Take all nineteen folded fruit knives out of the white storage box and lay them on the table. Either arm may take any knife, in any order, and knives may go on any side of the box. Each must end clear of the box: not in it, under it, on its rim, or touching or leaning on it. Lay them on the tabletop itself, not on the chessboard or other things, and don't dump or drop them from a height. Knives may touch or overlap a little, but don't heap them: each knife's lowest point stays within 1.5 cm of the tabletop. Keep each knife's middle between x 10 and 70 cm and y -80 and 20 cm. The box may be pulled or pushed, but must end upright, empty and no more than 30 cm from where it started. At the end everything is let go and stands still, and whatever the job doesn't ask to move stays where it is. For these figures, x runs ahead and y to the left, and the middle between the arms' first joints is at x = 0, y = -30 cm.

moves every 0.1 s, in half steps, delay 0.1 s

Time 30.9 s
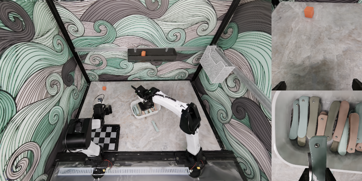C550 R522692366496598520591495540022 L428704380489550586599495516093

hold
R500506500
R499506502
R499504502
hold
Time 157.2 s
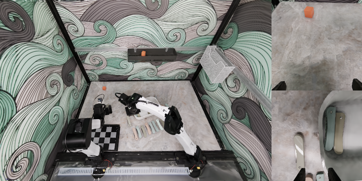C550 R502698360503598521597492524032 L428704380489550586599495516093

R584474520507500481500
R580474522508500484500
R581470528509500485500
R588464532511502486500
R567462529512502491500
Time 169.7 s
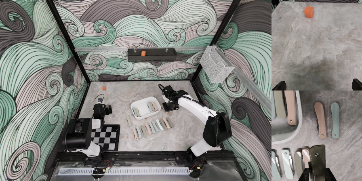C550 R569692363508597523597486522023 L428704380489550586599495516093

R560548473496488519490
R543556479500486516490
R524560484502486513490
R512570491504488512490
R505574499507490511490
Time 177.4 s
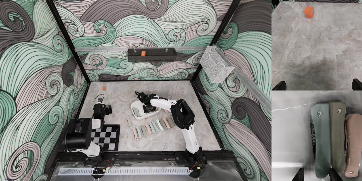C550 R537717376521594526596475514036 L428704380489550586599495516093

R517516499499500495495
R517516499499500495495
R515516498
R512516496
R509514493
R509516493
R510516495498500496494
R510516495498500496494
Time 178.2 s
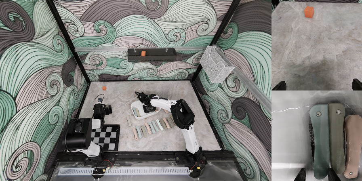C550 R537717376522594527596474514032 L428704380489550586599495516093

R511514493
R511514490496500495500
R511514490496500495500
R511514490496500495500
R511514490496500495494
R511514490496500495494
R512514491496500495500
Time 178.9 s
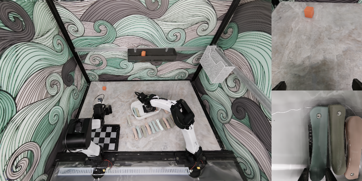C550 R537717377521594528596474513024 L428704380489550586599495516093

R512514491495500497500
R512514491495500497500
R513514489493500496500
R512512491493500496478
R513512489493500496478
R512512491495500497479
R511510493495500497479
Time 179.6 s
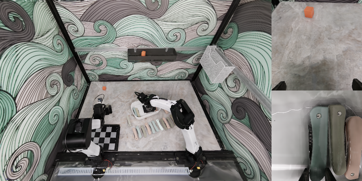C550 R537717377521594528596474513022 L428704380489550586599495516093

R511490490495500497479
R509468489495500497490
R500428484
R496388479
R502364466
R514352450
R528364430
R535376430
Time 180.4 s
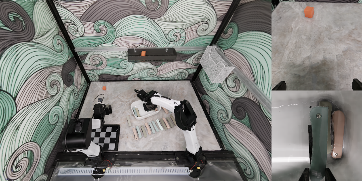C550 R538707374524594525595472515022 L428704380489550586599495516093

R529416448
R520450467
R509470482
R505474487
R503474488
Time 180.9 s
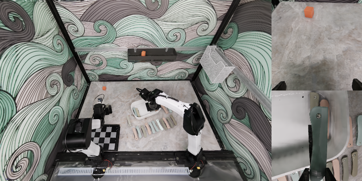C550 R542694367524594525595472514022 L428704380489550586599495516093

R502474489
R501474491
R500474496
R501482498
R500490500
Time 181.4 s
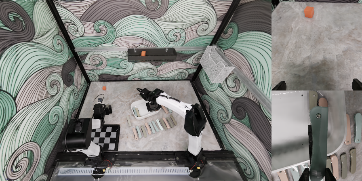C550 R542691365523594526595473514022 L428704380489550586599495516093

hold
hold
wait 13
R527500509498498503490
R555500517498494508490
R559502514497494510490
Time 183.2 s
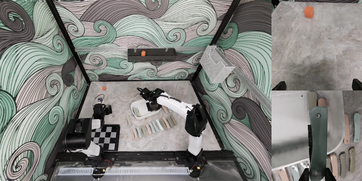C550 R543691365522594526595473514022 L428704380489550586599495516093

R574498517496492511490
R571498517496488514490
R577504516494484517490
R557504511495486513490
R553504513496484514490
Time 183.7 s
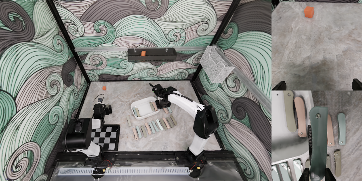C550 R560690369517596523597479515022 L428704380489550586599495516093

R555506514495482516490
R569508513494482517490
R558504512495488516490
R551512512497484517490
R549522511497482517490
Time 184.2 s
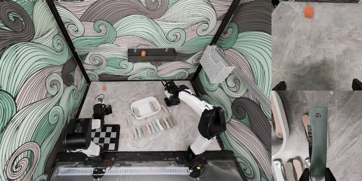C550 R574691373510597521597486519022 L428704380489550586599495516093

R561532511495480520490
R550524509495486516490
R539538509499486513490
R527560509498486511490
R528578508497486510490
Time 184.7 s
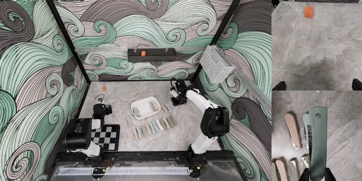C550 R586694376503598520597492524022 L428704380489550586599495516093

R528592508498492508490
R520602510499492506490
R506580506500492507490
R498572508502494508490
R497566510504496509490
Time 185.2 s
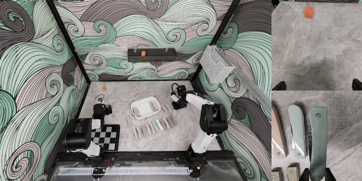C550 R591709376502598518596494527022 L428704380489550586599495516093

R497564505502496508490
R497560501499498506490
R498542499499498506514
R498526499500498507509
R498520496499498506508
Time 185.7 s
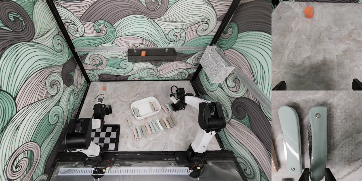C550 R591716378501598520596494528027 L428704380489550586599495516093

R496522491496498507500
R498520487494498506500
R498516487494498506500
R496484488494498506500
R495448490495498504500
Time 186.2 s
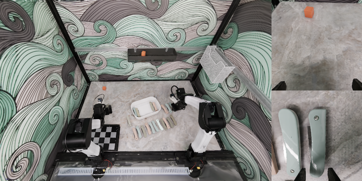C550 R591716378500598521596495528032 L428704380489550586599495516093

R475406492498500503514
R455368497502502501514
R435376496505504499521
R419402487503506495514
R421438476500510493508
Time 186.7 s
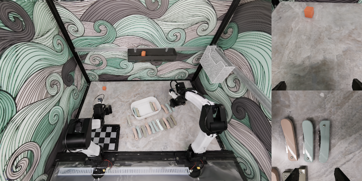C550 R584700380498597523596495529054 L428704380489550586599495516093

R452464476496512491500
R454472484499514490500
R444472492503516490500
R425474497506514490500
R438484498505512491500
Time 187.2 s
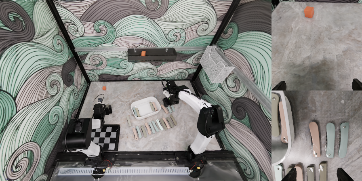C550 R569694377502597523596492527057 L428704380489550586599495516093

R443492498503514490500
R445494498503516488500
R440490503504516489500
R451490501505512491500
R463490499503512490500
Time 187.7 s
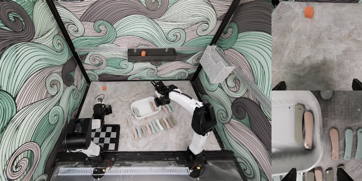C550 R554693376506597525596488525057 L428704380489550586599495516093

R475492499503512490500
R473490502503512490500
R471494499502508492500
R479494499502508492500
R487494499502508492500
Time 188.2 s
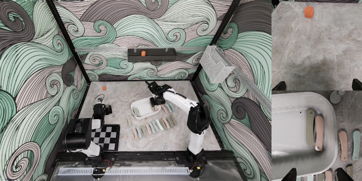C550 R547692376509596526597486521057 L428704380489550586599495516093

R489494498502508492500
R487494499504506493500
R486494501504506493500
R486494501504504493500
R492494502504504493500
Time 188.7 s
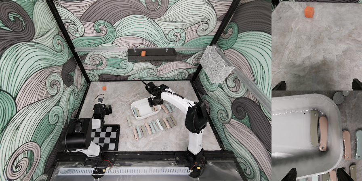C550 R543691376510596526597484519057 L428704380489550586599495516093

R497496501502504492500
R502496501501504494500
R501496503501504494500
R502496501503504495500
R502496501503502495500
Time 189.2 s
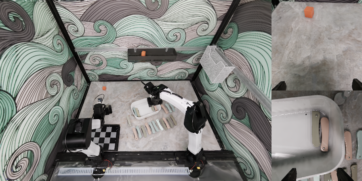C550 R542691376511596527597483518057 L428704380489550586599495516093

hold
hold
hold
hold
hold
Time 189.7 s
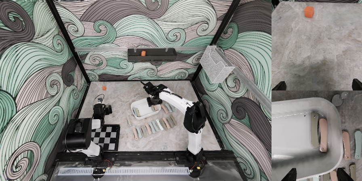C550 R542690376513595528597481517057 L428704380489550586599495516093

hold
hold
R500520516499504497484
R503542530500506493484
R506564544497510489482
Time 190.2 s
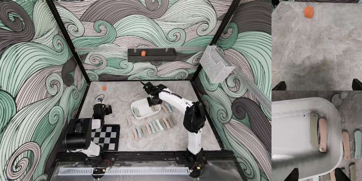C550 R542692377515595528597480517047 L428704380489550586599495516093

R510576550498512487490
R509564552502512489495
R512562549506510494500
R513564548507510497500
R512546538507508500500
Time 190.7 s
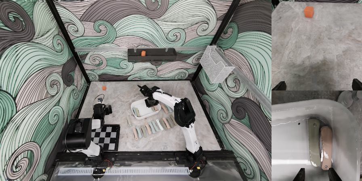C550 R542706383524594523595473514034 L428704380489550586599495516093

R511552528504506500500
R509552520
R511552513
R514554508
R510538503
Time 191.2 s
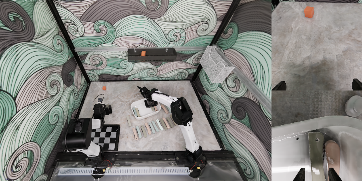C550 R541714386524594525595473512034 L428704380489550586599495516093

R504524500
R505516499
R507516500
R511516502
R512516500
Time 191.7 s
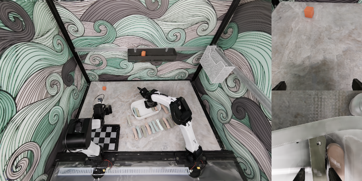C550 R541717387524594526596473511034 L428704380489550586599495516093

R513516498499502497494
R511516497498502496494
R510516495
R511514493
R511514493
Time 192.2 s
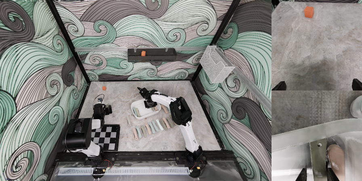C550 R541717387523594527596473511029 L428704380489550586599495516093

R511514493
R511514493495500497495
R511514493495500497495
R511514493
R511512493
R511512493
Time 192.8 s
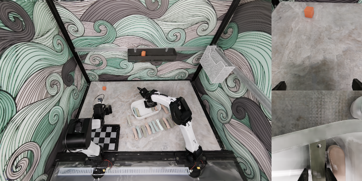C550 R541717387523594527596473510024 L428704380489550586599495516093

R511512493
R511512493495500497494
R511512493495500497494
R511512493
R509512493
R509512493
R509512493
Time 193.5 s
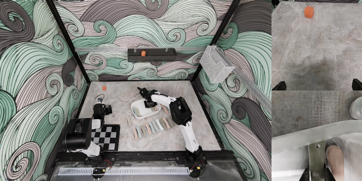C550 R541717388523593527596473510021 L428704380489550586599495516093

R509512493497500498480
R509510493497500498480
R510510492495500497481
R510510492495500497481
R506488490494500499481
R503466490
R494426483
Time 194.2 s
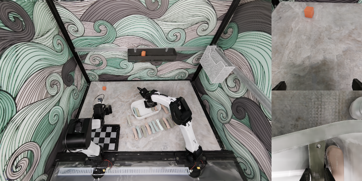C550 R541717388523593527596473510020 L428704380489550586599495516093

R485388479
R486364466
R498360445
R513372424
R520376424
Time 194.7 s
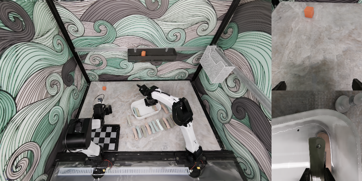C550 R542704383526594523595471510020 L428704380489550586599495516093

R516406447504500505490
R508436467
R499460486
R496468488
R493468491504498505490
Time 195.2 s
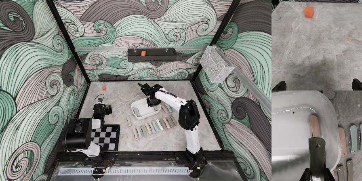C550 R544694376526594523595471510020 L428704380489550586599495516093

R493468491504498505490
R492468493504498505490
R495470497504498505490
R496476500504500505490
R496486502
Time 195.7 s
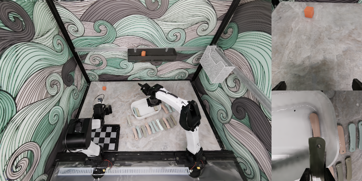C550 R544692375526594524595471510020 L428704380489550586599495516093

R495494504
R495496504
R495498504
R496500502
hold
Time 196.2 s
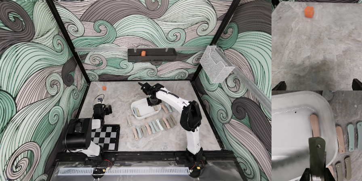C550 R544690375525594525596472510020 L428704380489550586599495516093

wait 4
R527502490500496504490
R555502479498492508490
R561500476498492508490
R570494481498490511490
R569498486499488513490
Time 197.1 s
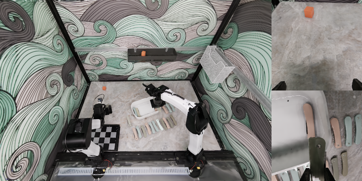C550 R551690370522595523596475512020 L428704380489550586599495516093

R578510475496484514490
R560510482497486510490
R554506484497484512490
R556508485497482512490
R570512472495482513490
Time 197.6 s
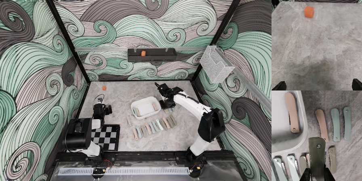C550 R564689367514596523597482515020 L428704380489550586599495516093

R559508479497484510490
R555514479497482512490
R556526477496480514490
R566538467493480515490
R553528478496484511490
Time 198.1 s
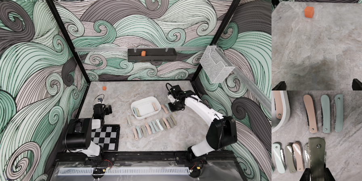C550 R579691361505598520597491521020 L428704380489550586599495516093

R537540485499482509490
R532558489502484508490
R539574482500486507490
R538584488501490505490
R523584500505490503490
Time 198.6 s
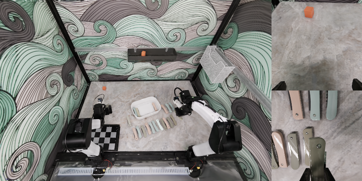C550 R590701355501599517597495525020 L428704380489550586599495516093

R507566509507490504490
R503564511507492504490
R502568513505494503490
R500568507
R500560504
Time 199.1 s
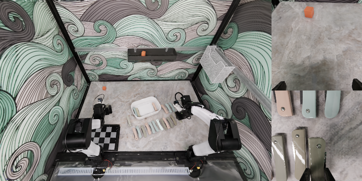C550 R592712355500598519596495527020 L428704380489550586599495516093

R500538504501498503514
R501524503501498503509
R501520498498498503508
R500520493
R501518491495498504500
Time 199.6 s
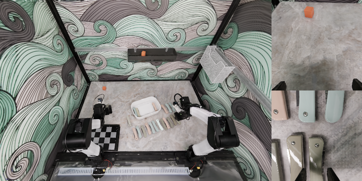C550 R592715357499598521596494528030 L428704380489550586599495516093

R501514491495498504500
R499486490
R496456491
R482418499
R467386508
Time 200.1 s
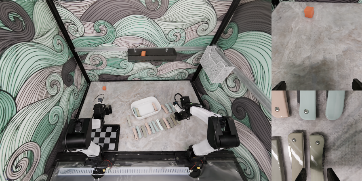C550 R592713357499598520596496528030 L428704380489550586599495516093

R439390517502502497504
R416412512497508493500
R413452508493514489500
R426480511491520488500
R440502515492522486500
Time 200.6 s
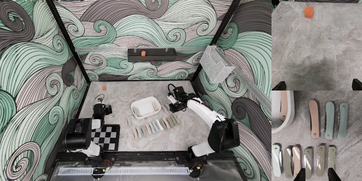C550 R576692364498596526595494530032 L428704380489550586599495516093

R442506519495522485500
R437500527501520487500
R437496532504520486500
R435496534504518486500
R442498530504518486500
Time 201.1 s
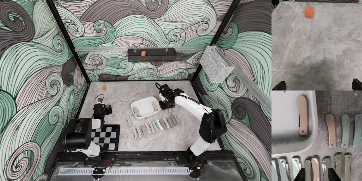C550 R561692368504597525597490524032 L428704380489550586599495516093

R451500527502516485500
R477504514501514487500
R484504511500512488500
R488506509500512488500
R480504514502510489500
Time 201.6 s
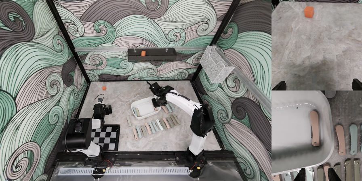C550 R549690373510596527598486517032 L428704380489550586599495516093

R478506513502506489500
R488508509500506488500
R493508508500506488500
R496508507500506488500
R493508508499504490500
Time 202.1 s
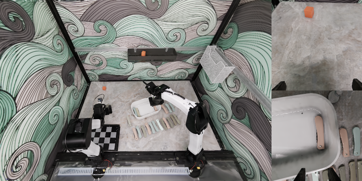C550 R544690375512595527598484514032 L428704380489550586599495516093

R490508508501504491500
R494508506501504491500
R500510504501504491500
R503510502501502491500
R505510503501502491500
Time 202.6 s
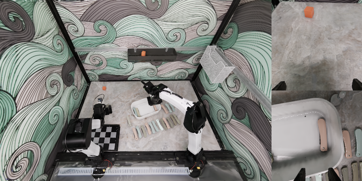C550 R542689376513595528598483512032 L428704380489550586599495516093

R505510503499502490500
R505510503499502490500
R503508502500500493500
R504506500
R504500500
